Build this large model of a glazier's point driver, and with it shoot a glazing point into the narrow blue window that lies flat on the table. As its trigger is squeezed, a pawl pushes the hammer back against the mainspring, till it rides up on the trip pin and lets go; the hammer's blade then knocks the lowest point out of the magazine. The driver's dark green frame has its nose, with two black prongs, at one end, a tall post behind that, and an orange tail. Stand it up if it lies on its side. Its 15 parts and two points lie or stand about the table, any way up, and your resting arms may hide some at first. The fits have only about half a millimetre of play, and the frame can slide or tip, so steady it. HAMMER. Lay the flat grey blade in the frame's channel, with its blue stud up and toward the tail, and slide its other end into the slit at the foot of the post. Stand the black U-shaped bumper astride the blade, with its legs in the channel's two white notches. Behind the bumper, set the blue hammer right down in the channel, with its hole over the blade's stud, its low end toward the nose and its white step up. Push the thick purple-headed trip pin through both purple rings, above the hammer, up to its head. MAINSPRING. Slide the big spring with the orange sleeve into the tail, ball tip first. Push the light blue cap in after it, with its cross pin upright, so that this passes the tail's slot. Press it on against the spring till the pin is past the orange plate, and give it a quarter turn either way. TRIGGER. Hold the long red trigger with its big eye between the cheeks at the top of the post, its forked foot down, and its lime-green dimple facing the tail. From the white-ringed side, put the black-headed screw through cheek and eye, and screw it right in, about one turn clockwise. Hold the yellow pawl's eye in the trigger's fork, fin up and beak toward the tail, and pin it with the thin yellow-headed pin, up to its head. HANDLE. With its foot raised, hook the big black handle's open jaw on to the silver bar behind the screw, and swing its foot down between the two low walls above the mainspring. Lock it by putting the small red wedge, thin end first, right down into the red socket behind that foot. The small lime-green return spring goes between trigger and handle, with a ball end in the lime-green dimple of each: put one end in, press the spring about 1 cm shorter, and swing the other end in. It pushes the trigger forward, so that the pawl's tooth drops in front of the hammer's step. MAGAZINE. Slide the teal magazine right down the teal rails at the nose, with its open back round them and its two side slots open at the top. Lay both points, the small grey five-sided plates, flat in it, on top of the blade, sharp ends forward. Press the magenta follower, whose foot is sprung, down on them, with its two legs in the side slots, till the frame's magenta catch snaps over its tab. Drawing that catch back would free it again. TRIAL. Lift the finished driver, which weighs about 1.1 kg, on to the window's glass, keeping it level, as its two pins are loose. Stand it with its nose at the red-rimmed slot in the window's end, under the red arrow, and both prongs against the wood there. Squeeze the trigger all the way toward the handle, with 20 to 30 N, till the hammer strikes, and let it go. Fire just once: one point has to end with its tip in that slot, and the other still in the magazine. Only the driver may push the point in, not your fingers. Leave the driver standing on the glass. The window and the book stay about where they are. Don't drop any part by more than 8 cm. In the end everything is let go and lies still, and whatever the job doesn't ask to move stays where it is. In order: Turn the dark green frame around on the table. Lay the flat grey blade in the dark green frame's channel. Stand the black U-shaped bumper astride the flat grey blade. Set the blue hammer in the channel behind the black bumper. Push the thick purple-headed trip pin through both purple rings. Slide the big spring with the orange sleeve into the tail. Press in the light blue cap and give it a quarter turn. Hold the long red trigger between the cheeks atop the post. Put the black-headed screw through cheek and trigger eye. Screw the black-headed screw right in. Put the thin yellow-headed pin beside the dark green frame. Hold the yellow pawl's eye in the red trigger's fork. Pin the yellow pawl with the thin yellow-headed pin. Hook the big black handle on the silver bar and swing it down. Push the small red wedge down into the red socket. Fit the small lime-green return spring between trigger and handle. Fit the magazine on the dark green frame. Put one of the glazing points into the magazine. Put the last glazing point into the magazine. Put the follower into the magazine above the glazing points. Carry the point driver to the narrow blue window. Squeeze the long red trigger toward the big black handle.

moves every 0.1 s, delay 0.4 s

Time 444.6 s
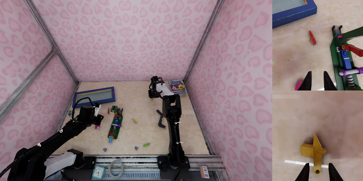C550 R538716410493596526599505510034 L436698349527576558595487473022

R497509496
R497509496
R497507497
R498504499
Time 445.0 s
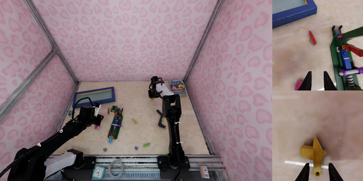C550 R538716410493596526599505510034 L436698349527576558595487473022

hold
hold
hold
hold
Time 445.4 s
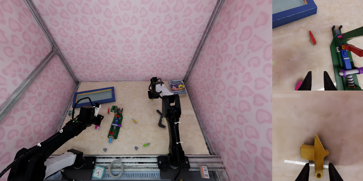C550 R537718409493597525599504511034 L436698349527576558595487473022

hold
R500500500500500500465
R500500500500500500465
R500500500500500500486
R500500500500500500487
